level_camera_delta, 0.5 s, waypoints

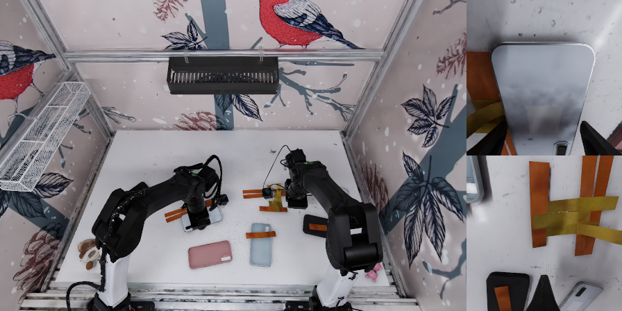R 204 842 449, -1 99 13, 4 -13 99, 0. L -141 890 411, -2 100 -2, 34 -1 -94, 82. Camera 912, -1 78 62, 100 1 0

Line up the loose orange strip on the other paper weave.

R500500500500500500500 L500476501506500496500
